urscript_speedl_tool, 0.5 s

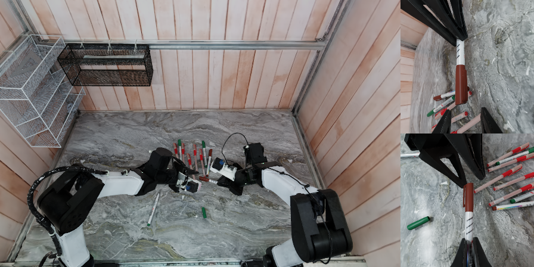R 79 795 417, -67 72 20, 30 2 95, 9. L -20 808 447, 79 54 27, -23 69 -69, 35. Camera 878, 0 77 64, 100 0 0

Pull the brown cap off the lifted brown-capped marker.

speedl(in_tool([0.000, 0.000, 0.000, 0.00, 0.00, 0.00]), a=5) # right
rq_move(255) # right
speedl(in_tool([0.000, 0.000, -0.001, 0.00, 0.00, 0.00]), a=5) # left
rq_move(158) # left
